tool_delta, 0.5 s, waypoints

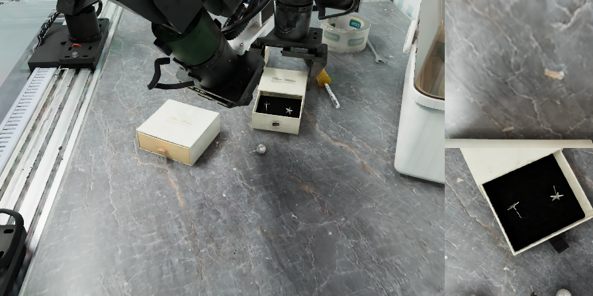R 24 309 481, 37 80 47, 79 0 -61, 6. L 108 365 623, -2 100 1, 97 2 -23, 79. Camera 388, 0 64 77, 100 1 0

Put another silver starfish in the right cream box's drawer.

R555515541530504463494 L500500500500500500498
